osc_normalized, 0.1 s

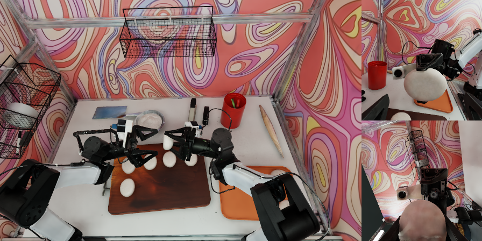R 298 -17 260, 18 98 8, -22 12 -97, 53. L 288 29 258, 15 -97 18, -98 -11 18, 98. Camera -100 -99 854, 63 5 -78, 4 -100 -4

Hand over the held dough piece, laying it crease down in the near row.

[0.000, 0.000, 0.000, 0.000, 0.000, 0.000, 0.76, 0.000, 0.000, 0.000, 0.000, 0.000, 0.000, -0.99]
